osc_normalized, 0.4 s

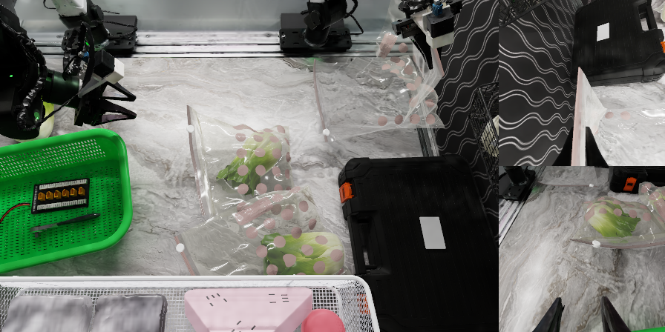R 321 -123 176, -9 80 -59, 99 12 1, 39. L 266 460 241, 68 36 -64, 7 -90 -43, 8. Camera 677 113 716, -38 0 -92, 1 100 0

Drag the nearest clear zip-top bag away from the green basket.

[0.080, 0.156, -0.102, 0.005, -0.004, 0.049, 0.14, 0.003, -0.001, -0.001, -0.005, 0.008, -0.003, 0.94]
